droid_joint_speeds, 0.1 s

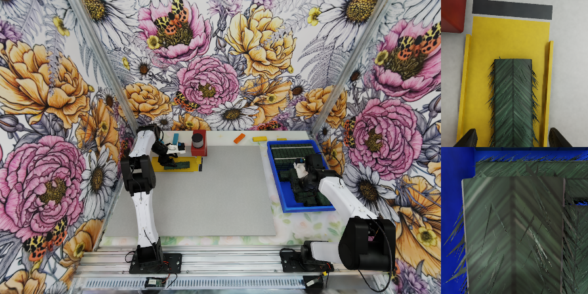R joints -3 77 52 -43 -2 -5, 292 -317 99, 37 1 -93, 3 -100 0, 38. L joints 8 138 124 -78 28 93, 463 287 72, 2 -46 -89, -100 -7 1, 62. Camera -134 51 885, 65 -1 -76, -1 -100 0

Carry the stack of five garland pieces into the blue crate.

[-0.03, 0.20, -0.39, 0.52, -0.05, -0.01, 0.70, 0.00, 0.00, 0.00, 0.00, 0.00, 0.00, 0.31]
